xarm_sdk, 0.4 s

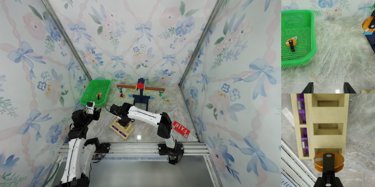R 162 66 168, 7 11 -99, 83 -56 0, 16. L 250 300 224, 89 -15 -42, -17 -99 0, 41. Camera -121 -56 898, 63 0 -78, 0 -100 0
right.set_servo_cartesian([162.0, 66.3, 167.7, 179.9, -7.4, 56.0])
right.set_gripper_position(146)
left.set_servo_cartesian([250.3, 300.0, 224.4, -179.4, -65.2, -10.4])
left.set_gripper_position(374)

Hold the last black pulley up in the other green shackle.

right.set_servo_cartesian([162.5, 66.5, 175.8, 180.2, -8.0, 56.0])
right.set_gripper_position(1)
left.set_servo_cartesian([250.2, 300.1, 224.3, -179.4, -65.2, -10.4])
left.set_gripper_position(385)
